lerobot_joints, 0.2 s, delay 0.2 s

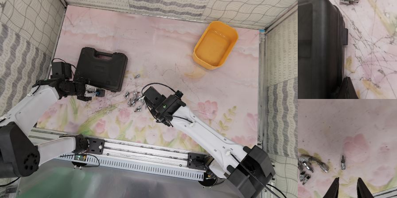R joints 53 102 72 -61 1 84, 191 -54 60, -1 -1 -100, -51 -86 1, 27. L joints 12 86 43 -36 28 105, 271 282 32, 24 -43 -87, -96 2 -28, 1. Camera 140 3 738, 17 2 -99, 14 -99 0
{"right_j1.pos": 53.1, "right_j2.pos": 102.0, "right_j3.pos": 72.5, "right_j4.pos": -60.5, "right_j5.pos": 0.6, "right_j6.pos": 83.7, "right_grip.pos": 30, "left_j1.pos": 11.7, "left_j2.pos": 86.2, "left_j3.pos": 42.7, "left_j4.pos": -36.1, "left_j5.pos": 27.5, "left_j6.pos": 104.6, "left_grip.pos": 2}

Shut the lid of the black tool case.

{"right_j1.pos": 53.1, "right_j2.pos": 102.0, "right_j3.pos": 72.5, "right_j4.pos": -60.5, "right_j5.pos": 0.7, "right_j6.pos": 83.7, "right_grip.pos": 30, "left_j1.pos": 8.5, "left_j2.pos": 99.4, "left_j3.pos": 56.7, "left_j4.pos": -30.1, "left_j5.pos": 26.0, "left_j6.pos": 101.0, "left_grip.pos": 3}
